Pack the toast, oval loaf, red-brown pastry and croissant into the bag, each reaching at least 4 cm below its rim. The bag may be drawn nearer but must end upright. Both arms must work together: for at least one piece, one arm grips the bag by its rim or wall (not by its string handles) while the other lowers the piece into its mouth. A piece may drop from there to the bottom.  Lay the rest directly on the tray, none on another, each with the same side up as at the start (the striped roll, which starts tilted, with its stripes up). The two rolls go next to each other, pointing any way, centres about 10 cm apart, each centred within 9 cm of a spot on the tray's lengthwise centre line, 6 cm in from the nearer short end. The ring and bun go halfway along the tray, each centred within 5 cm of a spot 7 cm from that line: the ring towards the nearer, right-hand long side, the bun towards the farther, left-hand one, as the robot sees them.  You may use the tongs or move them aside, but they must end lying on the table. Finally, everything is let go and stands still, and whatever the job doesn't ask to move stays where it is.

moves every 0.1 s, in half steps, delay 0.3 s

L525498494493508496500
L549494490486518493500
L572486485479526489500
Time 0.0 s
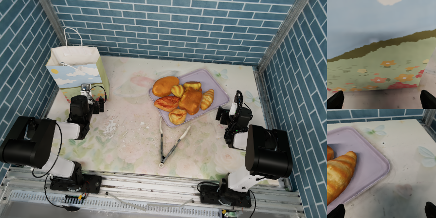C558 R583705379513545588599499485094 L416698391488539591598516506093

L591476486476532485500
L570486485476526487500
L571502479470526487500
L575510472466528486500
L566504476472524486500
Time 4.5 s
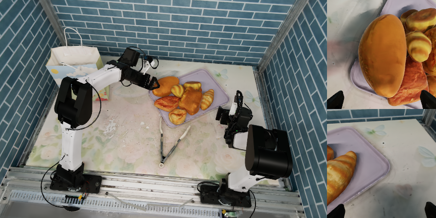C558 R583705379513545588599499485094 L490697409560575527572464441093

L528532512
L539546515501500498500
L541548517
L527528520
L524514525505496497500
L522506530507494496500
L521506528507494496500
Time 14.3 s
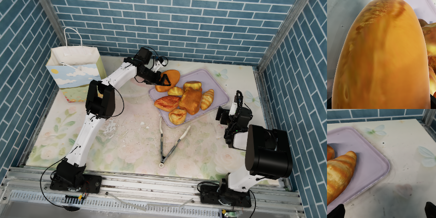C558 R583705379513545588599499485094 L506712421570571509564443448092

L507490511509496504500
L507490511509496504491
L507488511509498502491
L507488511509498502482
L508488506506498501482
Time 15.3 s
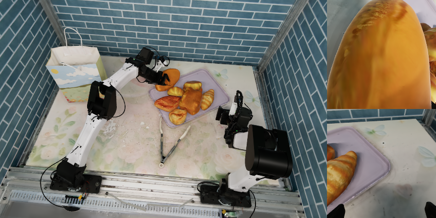C558 R583705379513545588599499485094 L508713423568572513566447447078

L500492500
L500492500
L498492499
L498492499
L498492499
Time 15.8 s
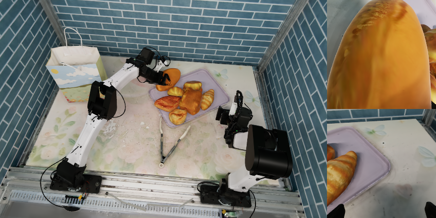C558 R583705379513545588599499485094 L508713423568572513566447447078

L498492499
L498492499
L497492497
L499492496
L499492496
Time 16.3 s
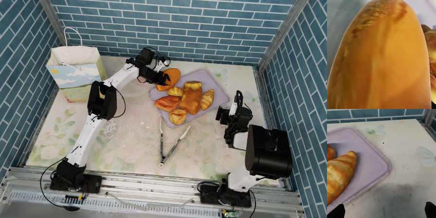C558 R583705379513545588599499485094 L508713423569571514566447446078

L500494498
L500494498
L496472501
L491450504
L483426496
L476420487502500501490
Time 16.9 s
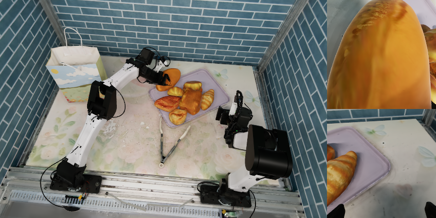C558 R583705379513545588599499485094 L508713423569572513566447447078

L457428475509502510490
L447416476518506514490
L441402485536510520490
L435398495547510526490
L429408496553512533490
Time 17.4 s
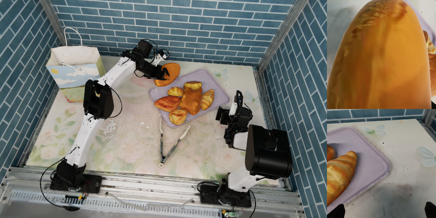C558 R583705379513545588599499485094 L505696418568572512565447445078

L428416499553512535490
L423426504552512539490
L417432507551512541490
L408438512548512544490
L402442513546512547490
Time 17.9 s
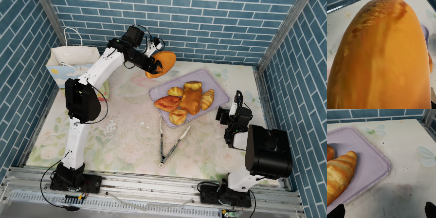C558 R583705379513545588599499485094 L495671414562574528564474428078

L395444515545512549490
L393442517545514549490
L389438518545516551490
L386434521545516551490
L390440522541514550490
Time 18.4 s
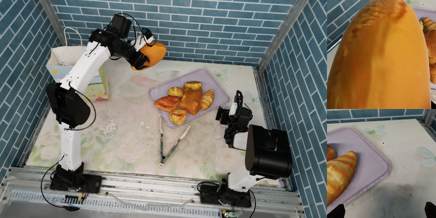C558 R583705379513545588599499485094 L479657412548577542559507419078

L394448523536514549490
L413462523529510544490
L412470521527510543490
L410470519527510543490
L412468519526510539490
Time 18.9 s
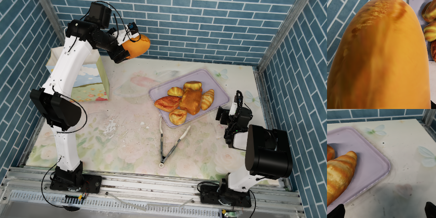C558 R583705379513545588599499485094 L460645413535576555545538419078

L408466520526510541490
L406472520522512542490
L409476522520510540490
L404478521520510540490
L402474519520512540490
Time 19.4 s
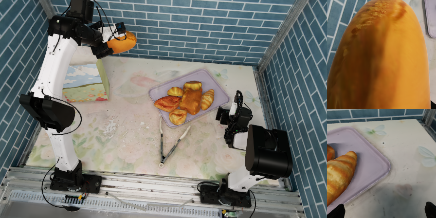C558 R583705379513545588599499485094 L445638413525574562529556422078

L399472516520514542490
L428482515516510533490
L430488515512510532490
L426494516510512533490
L407496516508514535490
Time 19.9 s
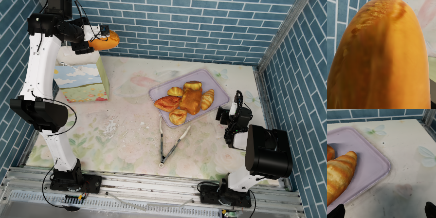C558 R583705379513545588599499485094 L427634414515572568512567426078

L417496516507510529490
L421496515507512529490
L434502516505514528490
L436506515502514526490
L438506515501510522490
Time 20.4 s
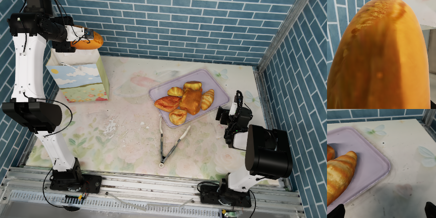C558 R583705379513545588599499485094 L414632413508572569498570428078

L453512519500508516490
L463522525497508515490
L467528526497506513490
L464530529496504511490
L464530529496504509490
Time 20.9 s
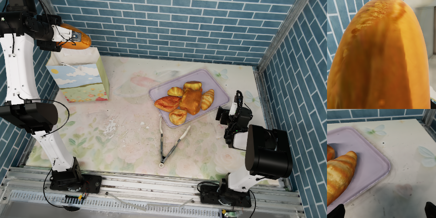C558 R583705379513545588599499485094 L404629411504570571484571431078

L466530529496504509490
L468530530496502509490
L468530530496502509490
L468530530496502507490
L473530531495500505490
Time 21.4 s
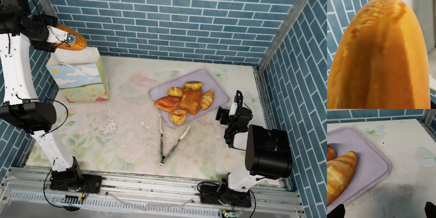C558 R583705379513545588599499485094 L400629411503570571479570432078

L478530530495500503490
L484530528
L484530528
L484530528
L485530530
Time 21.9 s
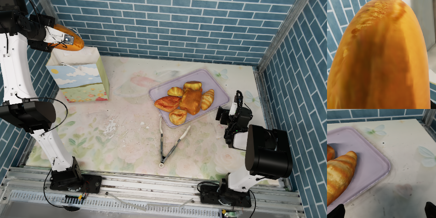C558 R583705379513545588599499485094 L398629411502570571476570432078

L486528526
L488516519
L492498510
L495488503505498503490
L497488503505498503490
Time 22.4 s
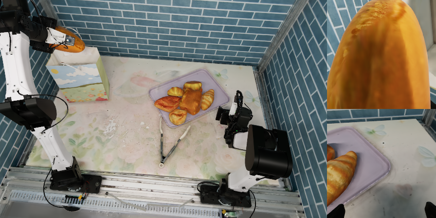C558 R583705379513545588599499485094 L396634414503573568476567429078

L498494500
hold
hold
hold
hold
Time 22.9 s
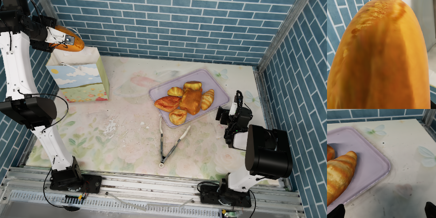C558 R583705379513545588599499485094 L396633415502572570476568431078

hold
L503500497
L503498497
L501496498
L501492496
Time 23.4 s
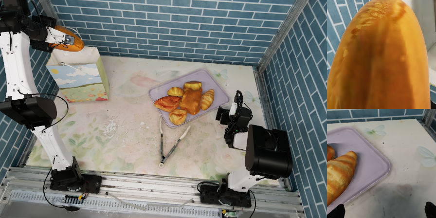C558 R583705379513545588599499485094 L395634415501572569476567430078

L501492496
L512502491506502515490
L521510487508504527490
L518508490509504529490
L510494508511504522490
L493498520508500515490
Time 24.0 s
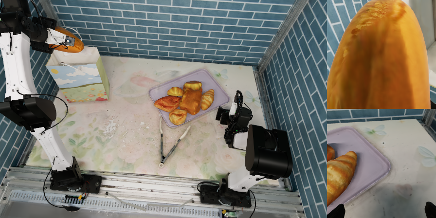C558 R583705379513545588599499485094 L396637412498574567474565428078

L488520517498500509490
L493530512493500506490
L494532510491500506490
L496536509491500504490
L496536509489500505490
